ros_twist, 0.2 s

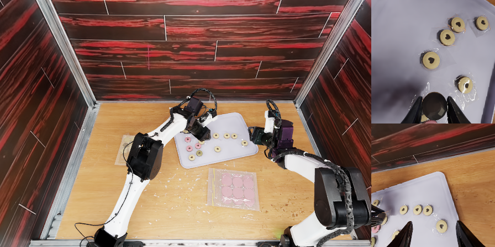R 447 -254 138, 84 21 -49, 6 -95 -30, 53. L 478 -47 49, 14 -55 -83, -80 -56 23, 29. Camera -126 52 899, 63 0 -78, 0 -100 0

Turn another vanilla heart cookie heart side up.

right_twist: {linear: {x: 0.000, y: 0.000, z: 0.000}, angular: {x: 0.00, y: 0.00, z: 0.00}}
right_gripper: {position: 0.054}
left_twist: {linear: {x: 0.051, y: 0.121, z: 0.079}, angular: {x: -0.76, y: 1.11, z: 1.17}}
left_gripper: {position: 0.026}
